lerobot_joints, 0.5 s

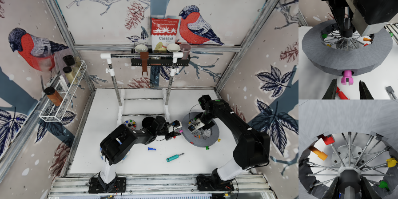R joints 10 95 79 -72 1 -112, 298 -261 131, 2 0 -100, 86 51 2, 32. L joints -47 111 55 32 33 16, 278 -118 109, 13 -93 -35, -99 -13 -3, 32. Camera -93 87 894, 63 -2 -77, -1 -100 1
{"right_j1.pos": 9.6, "right_j2.pos": 95.3, "right_j3.pos": 79.0, "right_j4.pos": -72.5, "right_j5.pos": 0.8, "right_j6.pos": -111.6, "right_grip.pos": 32, "left_j1.pos": -46.7, "left_j2.pos": 111.2, "left_j3.pos": 54.8, "left_j4.pos": 32.4, "left_j5.pos": 33.3, "left_j6.pos": 16.5, "left_grip.pos": 32}

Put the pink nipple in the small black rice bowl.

{"right_j1.pos": 9.6, "right_j2.pos": 95.3, "right_j3.pos": 79.0, "right_j4.pos": -72.5, "right_j5.pos": 0.8, "right_j6.pos": -111.6, "right_grip.pos": 0, "left_j1.pos": -47.5, "left_j2.pos": 111.9, "left_j3.pos": 56.0, "left_j4.pos": 31.9, "left_j5.pos": 31.6, "left_j6.pos": 16.0, "left_grip.pos": 32}
